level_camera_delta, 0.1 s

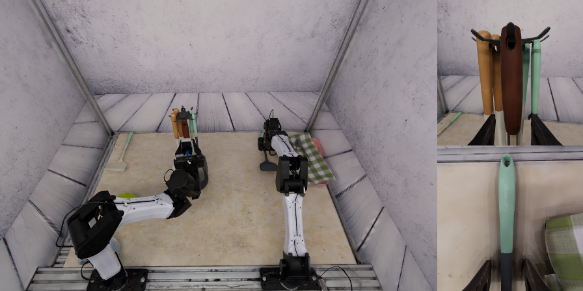R 251 874 776, 0 85 53, 100 1 0, 30. L -115 575 526, -15 -21 97, 99 1 16, 37. Camera 891, 0 74 67, 100 0 0

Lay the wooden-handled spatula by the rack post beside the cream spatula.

R500495501501500500501 L499498512500501499501
